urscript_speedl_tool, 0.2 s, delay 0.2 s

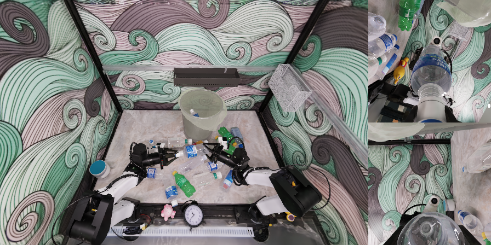R 110 701 415, -86 1 52, 0 100 -1, 59. L -40 689 369, 96 10 28, -2 -92 40, 29. Camera 890, 0 76 65, 100 0 0

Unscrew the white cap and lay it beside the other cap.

speedl(in_tool([-0.003, -0.001, 0.001, 0.00, 0.00, 0.00]), a=5) # right
rq_move(205) # right
speedl(in_tool([0.001, -0.001, -0.030, 0.00, 0.00, -0.02]), a=5) # left
rq_move(255) # left
